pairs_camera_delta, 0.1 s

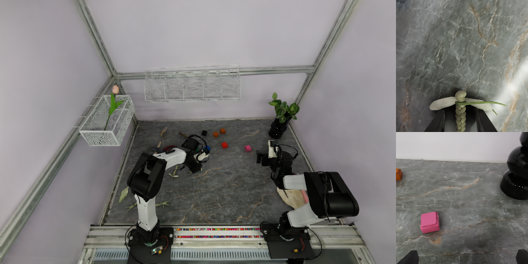R 389 112 928, -2 -45 89, 100 -6 -1, 94. L -4 209 961, 32 46 83, 58 60 -56, 32. Camera 880, -4 -66 -75

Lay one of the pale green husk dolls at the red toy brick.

R: position x=+0 y=+0 z=+0 | L: position x=-2 y=+3 z=+2 rotation rx=+0.2 ry=-0.5 rz=+0.5 grip=-1
